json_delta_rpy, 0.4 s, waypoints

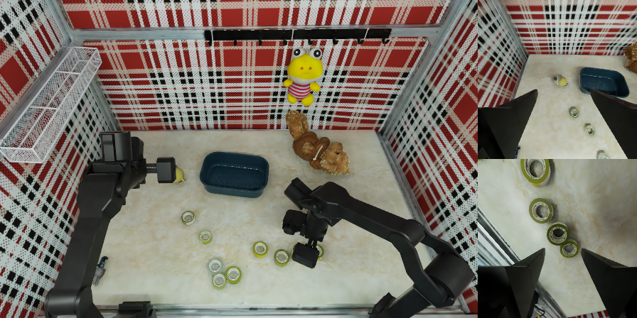R 216 -147 81, -3 -1 -100, 90 -44 -2, 59. L 351 307 287, 75 1 -66, 2 -100 0, 86. Camera -122 55 877, 64 0 -77, -1 -100 -1

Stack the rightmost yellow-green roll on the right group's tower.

{"right": {"position": {"x": 4.0, "y": -35.9, "z": -34.7}, "rotation": {"roll": 0.2, "pitch": 0.1, "yaw": 0.0}, "grip": 0.70}, "left": {"position": {"x": -0.2, "y": 0.1, "z": 0.0}}}
